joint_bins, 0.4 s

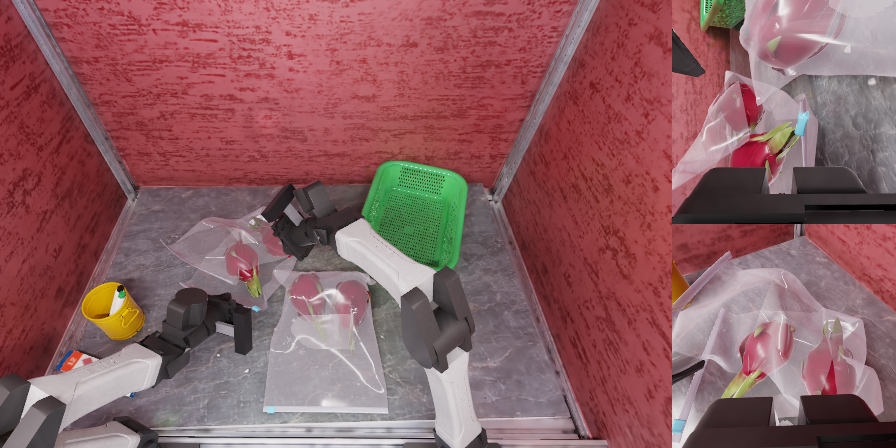R joints 35 119 104 -31 -22 -20, 412 45 140, 32 68 -66, 90 -44 -1, 0. L joints -24 72 23 18 3 78, 330 191 76, 75 -40 -52, -56 2 -83, 0. Camera -119 -61 886, 64 -1 -77, 0 -100 1

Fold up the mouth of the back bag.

128 128 128 128 128 128 0 146 126 154 98 143 137 0
